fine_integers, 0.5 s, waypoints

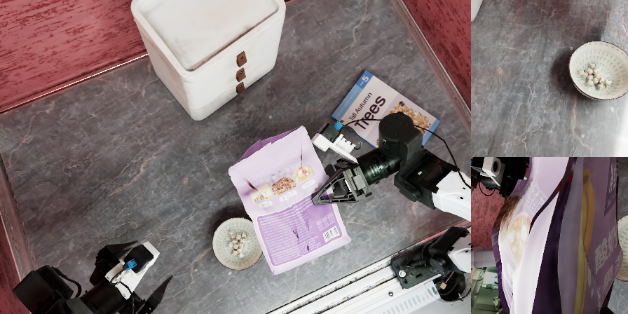R 229 -65 217, -4 99 -13, 32 -11 -94, 55. L 240 275 217, 28 -68 -68, -92 -39 1, 91. Camera 177 136 1018, 22 -11 -97, -40 -91 1
22946,-6543,21745,-16782,-3066,-2088,5476,23952,27504,21676,21051,-13929,9223,9111

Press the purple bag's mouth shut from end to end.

25840,-9521,20287,-16504,-5714,-6990,1439,24699,25218,21886,20613,-14399,9028,9161
